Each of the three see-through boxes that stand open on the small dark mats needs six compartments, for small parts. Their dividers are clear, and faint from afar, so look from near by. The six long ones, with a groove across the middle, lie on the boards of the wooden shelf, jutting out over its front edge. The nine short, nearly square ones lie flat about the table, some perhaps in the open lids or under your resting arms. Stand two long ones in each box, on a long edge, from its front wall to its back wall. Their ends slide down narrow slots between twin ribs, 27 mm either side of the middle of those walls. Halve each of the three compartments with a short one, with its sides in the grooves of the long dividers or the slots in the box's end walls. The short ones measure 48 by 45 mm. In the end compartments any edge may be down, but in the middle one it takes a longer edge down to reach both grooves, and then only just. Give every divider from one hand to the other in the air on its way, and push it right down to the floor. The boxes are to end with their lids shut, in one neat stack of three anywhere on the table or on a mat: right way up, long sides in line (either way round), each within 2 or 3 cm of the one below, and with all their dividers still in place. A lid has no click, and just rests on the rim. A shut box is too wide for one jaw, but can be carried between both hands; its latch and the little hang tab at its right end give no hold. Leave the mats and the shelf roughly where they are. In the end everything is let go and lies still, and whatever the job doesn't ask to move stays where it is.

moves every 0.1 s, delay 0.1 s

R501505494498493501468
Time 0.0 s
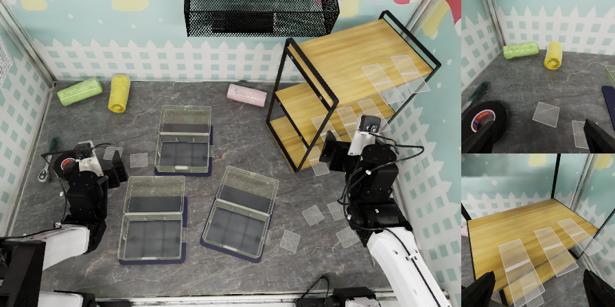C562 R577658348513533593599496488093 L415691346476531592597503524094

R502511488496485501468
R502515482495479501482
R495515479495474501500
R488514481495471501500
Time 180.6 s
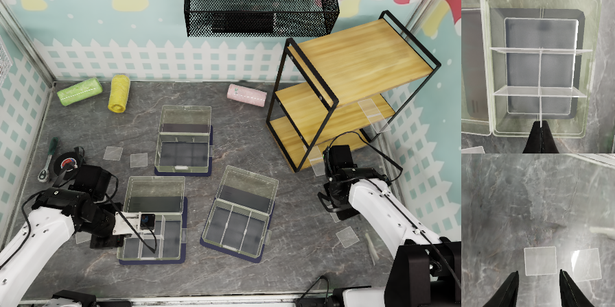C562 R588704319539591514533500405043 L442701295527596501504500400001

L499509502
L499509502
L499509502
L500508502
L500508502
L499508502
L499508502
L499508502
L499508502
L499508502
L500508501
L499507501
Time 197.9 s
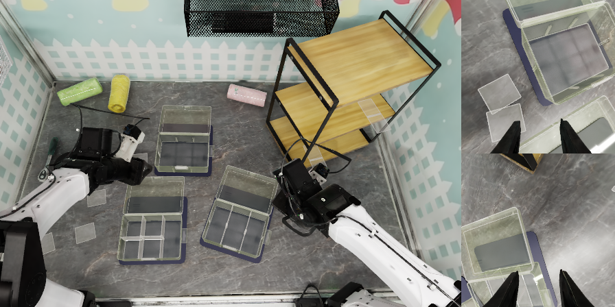C562 R544691315497593536581523446043 L444702343537581545590480461047

L463501478494481506512
L456505473492477507500
L455508472491476507500
L456511470490475507500
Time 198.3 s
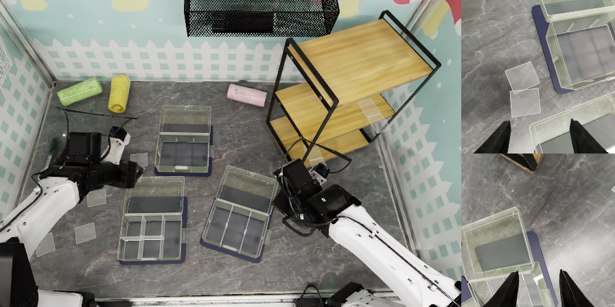C562 R544691315497593536581524446043 L435699339525583550596486475063

L456511469489475507500
L455510470489475508500
L458510471490476507500
L463510472490478506500
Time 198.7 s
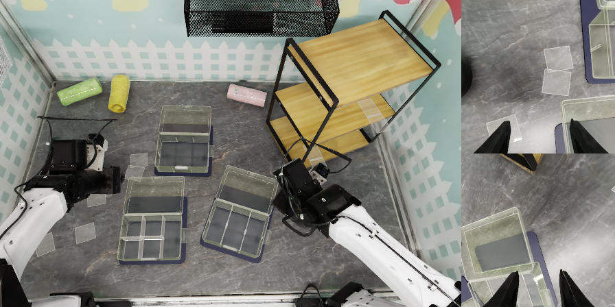C562 R544691315497593536581524446043 L422698333508587549600492498063

L469510473491481505500
L479510479493487504500
L484515482494490503500
L488519485494492502500
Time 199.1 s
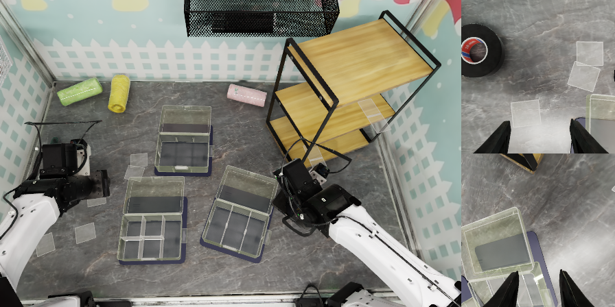C562 R544691315497593536581524446043 L415698328497589546599497514063

L489521487495493501500
L490519490496493501500
L491517493497494501500
L491516494497494501500
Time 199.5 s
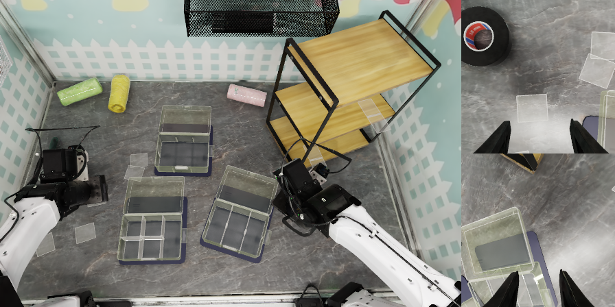C562 R544691315497593536581524446043 L412702325493590543598499518063

L491517494497494501500
L491519493496494501500
L493518493496495500500
L495515494497496500500
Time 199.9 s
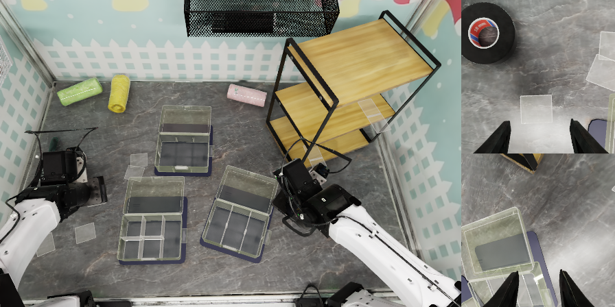C562 R544691315497593536581524446043 L411704325491590543598500521063

L496512495497497500500
L497511495497497500500
L497511495497497500500
L497511495497497500500
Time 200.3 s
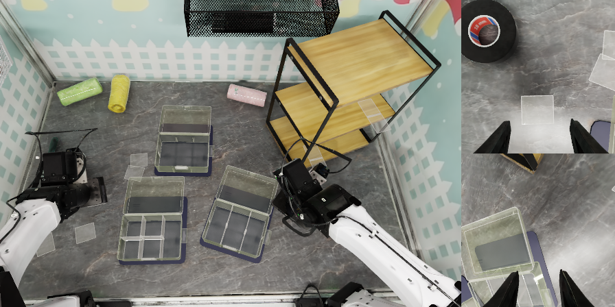C562 R544691315497593536581524446043 L411704324491590543598500521063

L497510495497497500500
L498507496497498500500
L498503498
hold
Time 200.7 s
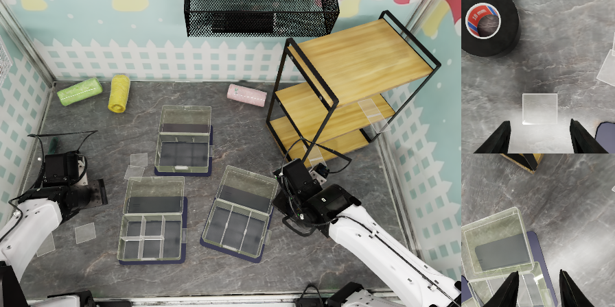C562 R544691315497593536581524446043 L410707323490591540597500523063

hold
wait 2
L501508501501500500500
L502515501502501500500
L502520502
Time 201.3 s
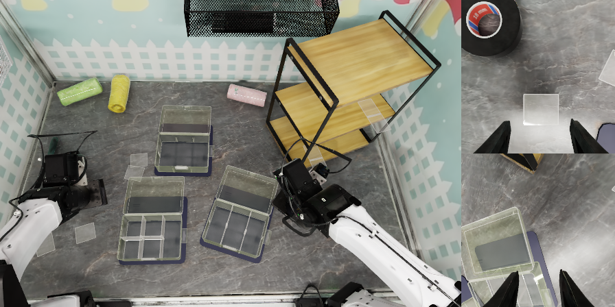C562 R544691315497593536581524446043 L410708323490591540597500524063

L502516504503501500500
L501510507504501500500
L501506508505501500500
L501506507504501500500
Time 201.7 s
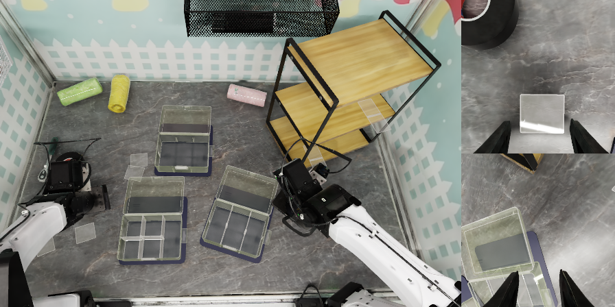C562 R544691315497593536581524446043 L410714322490591539597500524063

L502506505503501500500
L502507504
L502507504
L502506503
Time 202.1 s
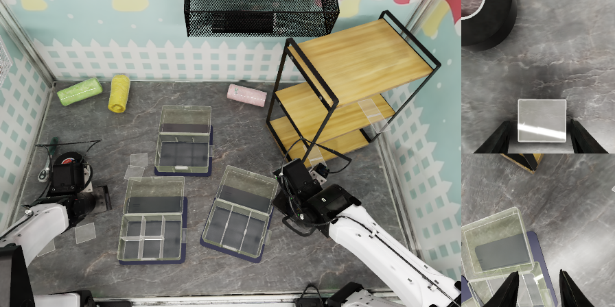C562 R544691315497593536581524446043 L410716323490590541597500524063

L502505501
L503505498
L503505497
L503505497
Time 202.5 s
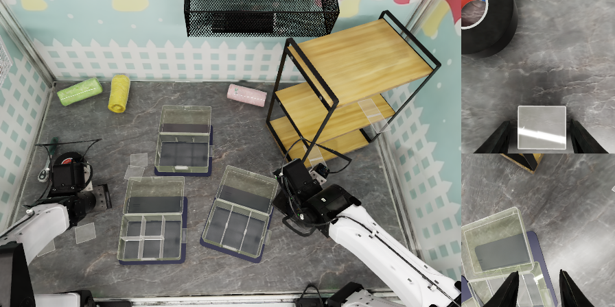C562 R544691315497593536581524446043 L409716325489589544597500524063

L503505497
L503505496
L503505496
L503505495
L502505495
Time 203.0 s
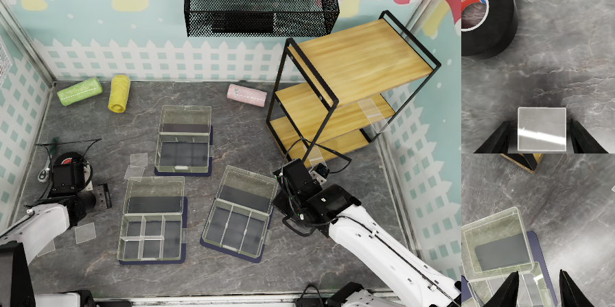C562 R544691314497593536581524446043 L409716325489589544597500524063

L502505495
L502505495
L503505495
L503505495
L502505495497501499480
L502505495497500499480
L502505494497500499489
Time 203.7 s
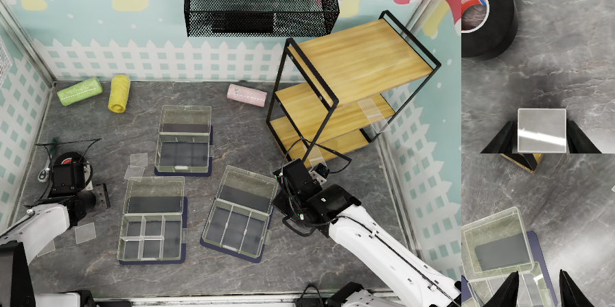C562 R544691314497593536581524446043 L409716325488589545597500524051

L503505493497501499500
L502505493497500499500
L502505493497500499500
L502505493497500499500
L502505493497500499500
L502505493497500499500
L502505493497500499500
L502505493497500499500
L502505493497500499500
L502505493497500499500
L502505493497500499500
L502505493497500499500
L502505493497500499500
L502505493497500499500
L502505493497500499500
L502505493497500499500
R491496501498494504500 L501490493497500499500
R481492501496489507500 L501475493497500499500
R480491501496488508500 L501472493497500499500
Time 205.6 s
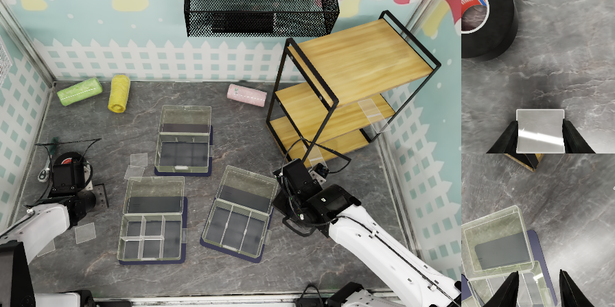C562 R543691314495594535582524447043 L409716325489589544597501524047

R478488504496488509500 L503458499500501500500
R478489504495488509500 L504446507505502500500
R476489504494486509500 L505436510507503500500
R480490503495489507500 L504445509508503500500
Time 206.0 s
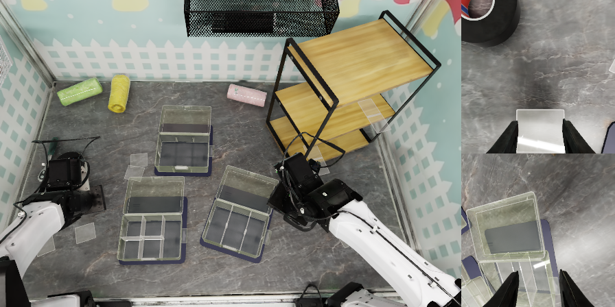C562 R537689314484594530585529455043 L410709321490592538597501524047

R479489502495488508500 L516456503509507498500
R477489502495486509500 L528465496510511496500
R476488503495486509500 L534466496512513495500
R473487503494485510500 L538468495514515494500
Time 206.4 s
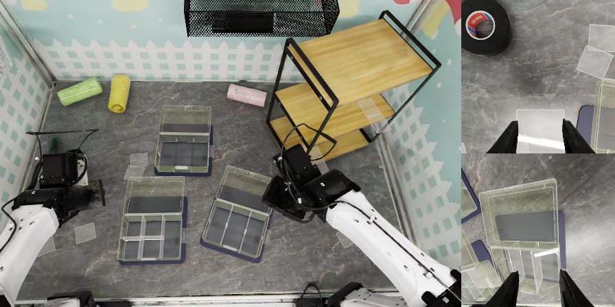C562 R532687315474594523587533464043 L416699321495590543598497517047

R472486502493484511500 L541472495515515493500
R474487502494485511500 L538476496514514494500
R474488501494484511500 L539474497515514493500
R473487500493483512500 L540471500517514492500
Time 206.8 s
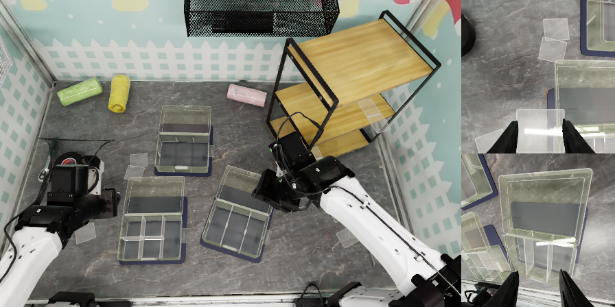C562 R525684316464592513588539474043 L428696316508587549600491501047

R474487501494485511500 L537470502517513492500
R474487501493484512500 L539469502519513491500
R473486499493484512500 L541468502519514490500
R475487499493485511500 L539468503519513491500
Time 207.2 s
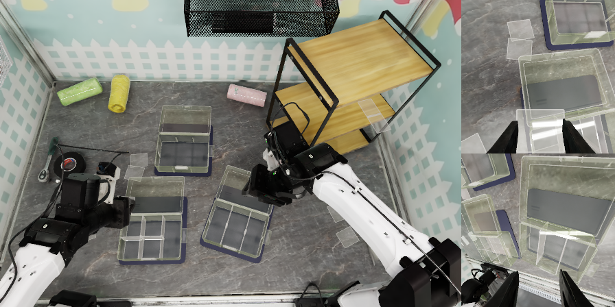C562 R518681316454589502588545484043 L439693313520582554598485485047

R474487499493484512500 L541466503519513490500
R474486497493483512500 L543465503520513489500
R475487498493484512500 L540466503519512489500
R474487497493484512500 L541464503519512488500
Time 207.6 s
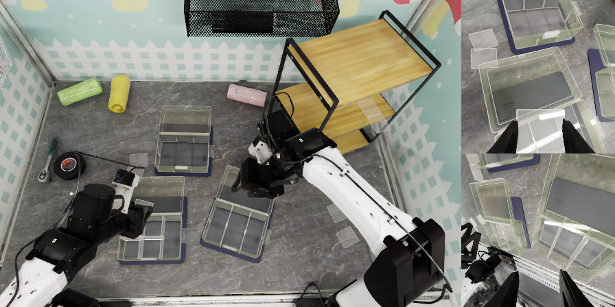C562 R512678317447584490585553493043 L452691309534575557593482468047

R474486496492484513500 L543461503520513487500
R475487496492485512500 L541461503519512487500
R475486496492484512500 L543460502520512486500
R475486494491484512500 L542459502520512486500
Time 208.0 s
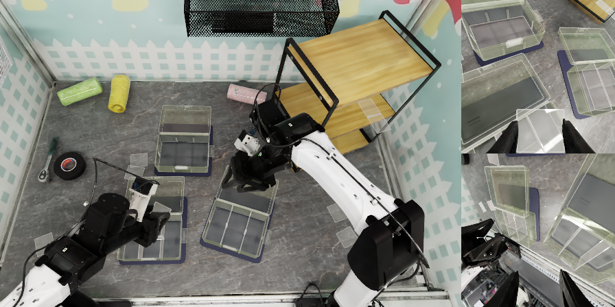C562 R505675318441578479580560501043 L463689306547568556586480453047

R475487493491484512500 L541459502519511486500
R482490492492488509500 L529461506517507488500
R484495488493491507500 L524463507515505489500
R485498485494493506500 L522465507514504489500
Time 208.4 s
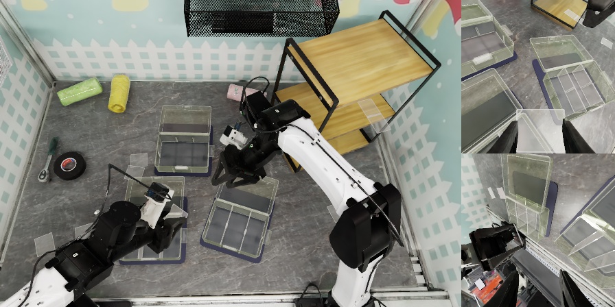C562 R499673319439572467574567509043 L474686304559559555577479440047

R483500486495494506500 L522467505514505490500
R483502489495495505500 L521468505513505490500
R486503491495496504500 L517468506513503490500
R487505493494497504500 L516467506512503490500
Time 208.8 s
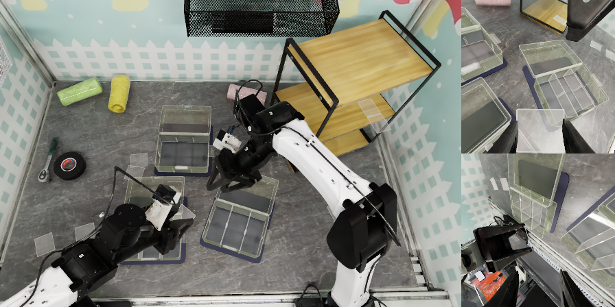C562 R497672315438570464572569511043 L479685303563555554574479436047

R488505493494497504500 L515468505512503491500
R488505494495497504500 L515468506511503491500
R488505493495497504500 L515469505511503491500
R489505494495497503500 L513469506511502492500
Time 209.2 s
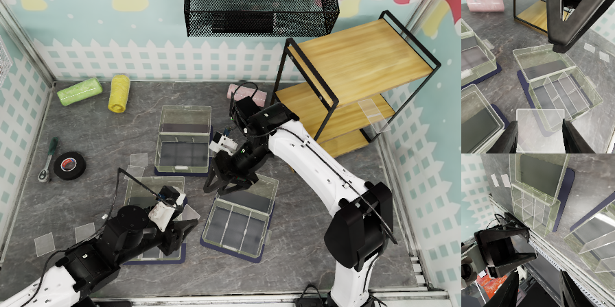C562 R495673314438568461570570511043 L481684303566553553571479433047

R491504495495498503500 L511469506511502492500
R493504496496498502500 L508470507510501492500
R494503497496499502500 L506471507510500493500
R494503497496499502500 L506472507509500493500
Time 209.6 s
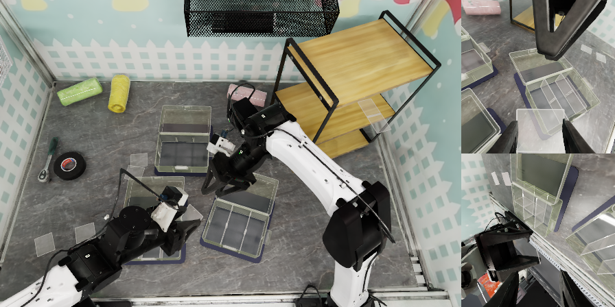C562 R494673314438568460570571512043 L483683303567551553570479432047

R494503497496499502500 L506472506509500493500
R495502498497499502500 L505474506509500494500
R496501498498499502500 L504477505507500495500
R498499499 L503483504505500496500
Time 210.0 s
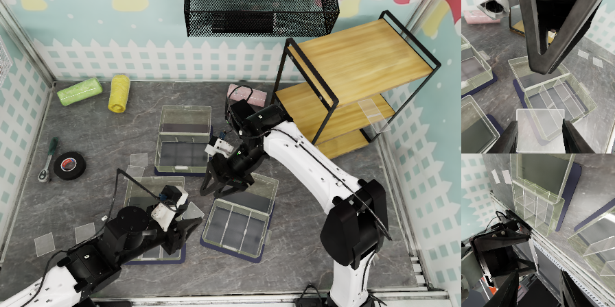C562 R493674313438566458569572510043 L484680303569547555569480430047

L502489503503500498500
L501493502
L500495501
L500498500
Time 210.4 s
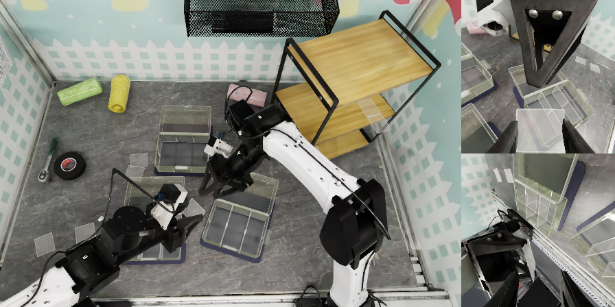C562 R492674313437565457568573510043 L485677304571543556568481429047

hold
L499502500
L499502500
L500502500
L500502499499500500507
L500502499
L499502500
L499502500
L500502500
R496499497504496503500 L500502499
R492497494509491507500 L500502499
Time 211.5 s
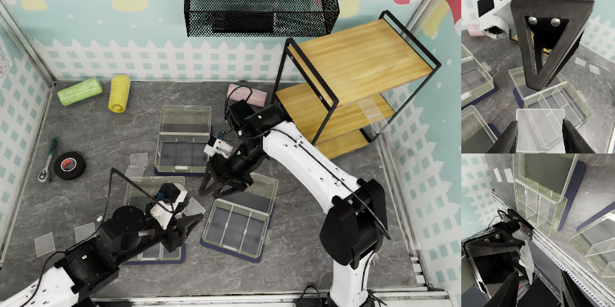C562 R492674313437565457568573510043 L485676304571542557568481429047

R488496490512488510500 L500502500
R488496487513487512500 L499502500
R491495490511490510500 L499502500
R493493492508494508500 L500502499
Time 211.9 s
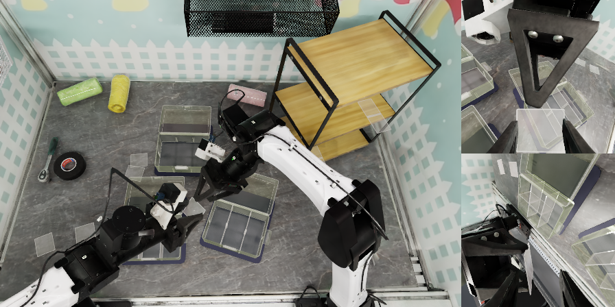C562 R489676310438564455560576524043 L485676304571542557568481429047

R494491494507497506500 L500502499
R495492492505498505500 L500502500
R495493491503499504500 L499502500
R495494492503500503500 L500502500
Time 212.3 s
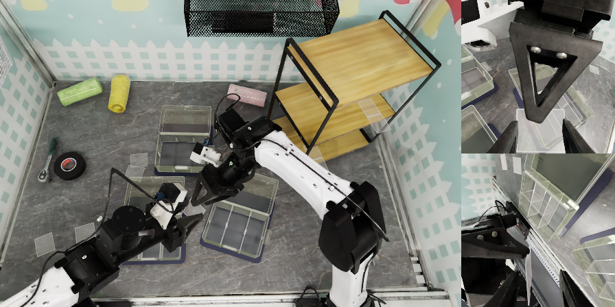C562 R487677308437564456557577529043 L485676304571542557568481429047

R495494492502500503500 L500502500
R497492494502501503500 L500502500
R498490496502501503500 L500502500
R500489498501502502500 L500502500
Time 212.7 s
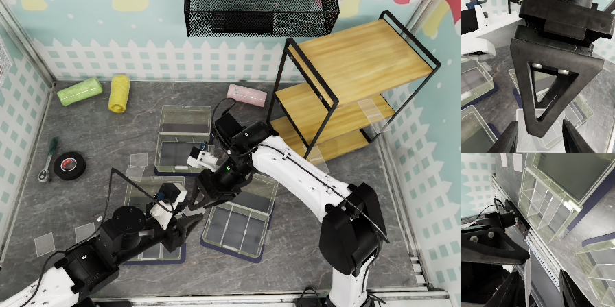C562 R486679306437564456556577531043 L485676304571542557568481429047

R500488498
R500488497
R500489497
R500490497
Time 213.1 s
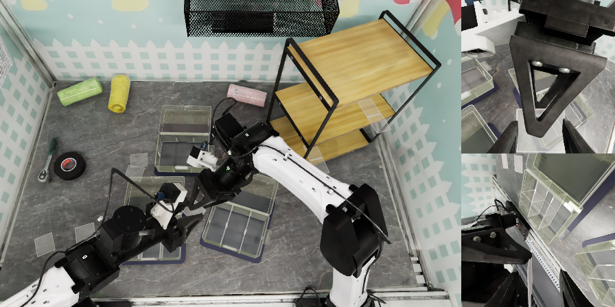C562 R486677307436563457556577531043 L485676304571542557568481429047

R500494498
hold
hold
R500502500
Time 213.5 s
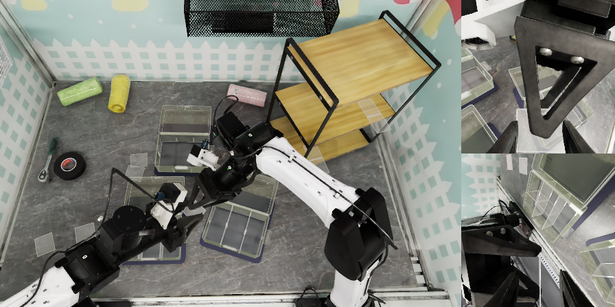C562 R486675306435563457555578531043 L485676304571542557568481429047

hold
hold
R500501500500500500460
R500501500500500500460
R500501500500500500479
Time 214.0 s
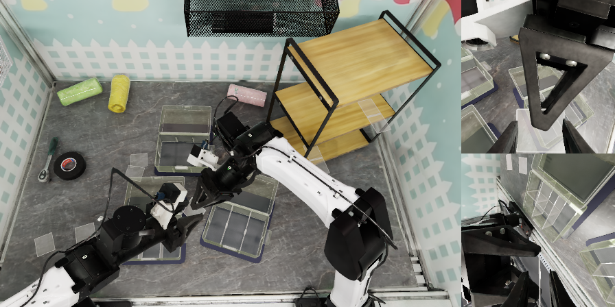C562 R486676306435563457555577531011 L485676304571542557568481429047

hold
hold
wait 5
R500500500 L500501499500500500517
L500501499499500500517
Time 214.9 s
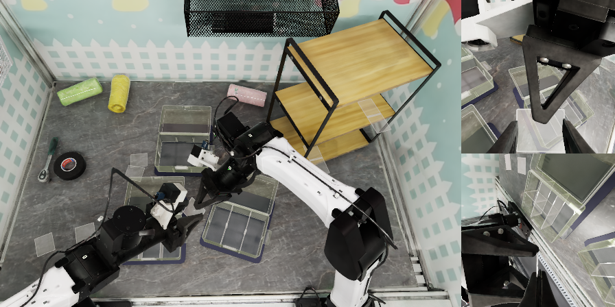C562 R486676306435563457556577530001 L485676304570543557569481430053

L500501499499500500511
R501502502
R502502503 L495495495
R502502503 L489492491
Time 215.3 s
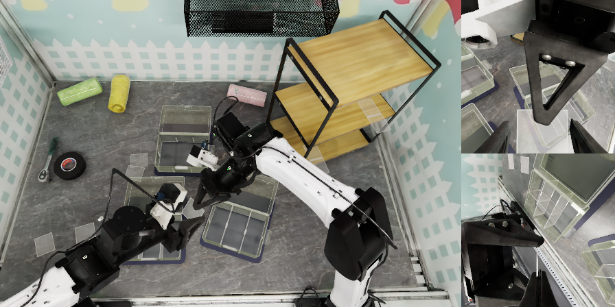C562 R485675306434562457554579530001 L484677304570543557569481430063

R502503502 L475491486499497501500
R502502502 L465493483496495502500
R502502502 L463501485494494504500
R509502503506497496500 L460516491489489508500
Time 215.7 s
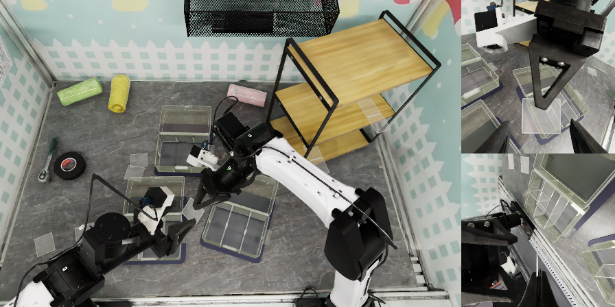C562 R485675306434562457554579530001 L478671301570540560570481431063

R515502503510494495500 L459525494485486509500
R514500502510494496500 L467523497487488508500
R514501501514492495500 L463520498487485508500
R516503501517490495500 L461518499487484507500
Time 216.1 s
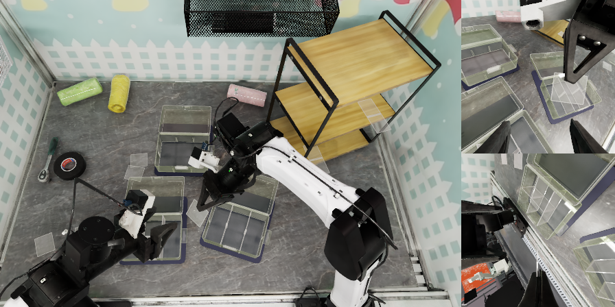C562 R488677305439567457556575536001 L467676299560550563579478442063

R513501501516491496500 L466512499490486506500
R515501500517490495500 L464510499490485506500
R516505498518489494500 L462509498490484506500
R514505496515491494500 L468505499492486504500
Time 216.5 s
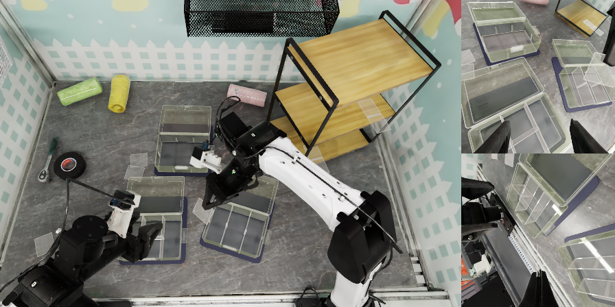C562 R492678307445576464555565553001 L455682299545561565589478460063

R514507495515490494500 L466508498491486505500
R515508496517489493500 L463510498490485506500
R513507498515490494500 L469506498492487505500
R513507499516489494500 L468508497491488505500
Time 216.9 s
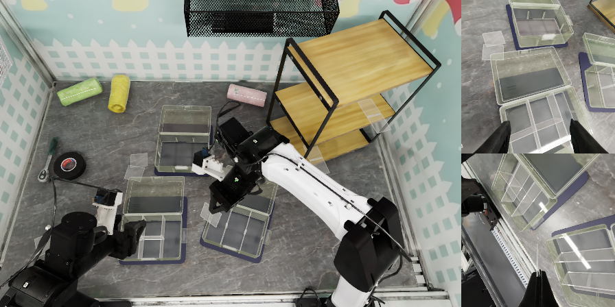C562 R496680305453582468554555564001 L445686300532569566595479476063

R513507500518489494500 L465510497489487506500
R512506500516491495500 L469507498491489505500
R512506500517490495500 L470508497490489505500
R513506502519489495500 L469508496490489506500
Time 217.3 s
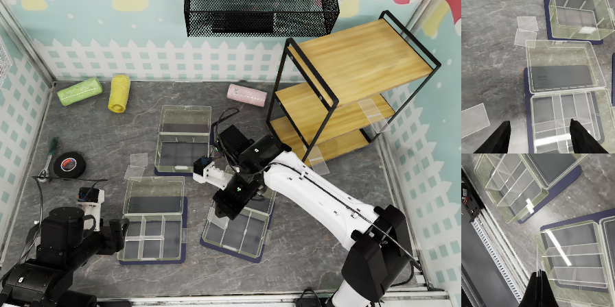C562 R499683304460588476550543575001 L434691299518576562598482494063

R511505502516490495500 L473506497492491505500
R511506502517490495500 L471507497491490506500
R511506503519489494500 L467508498491488506500
R510506502516491495500 L471506499492489506500
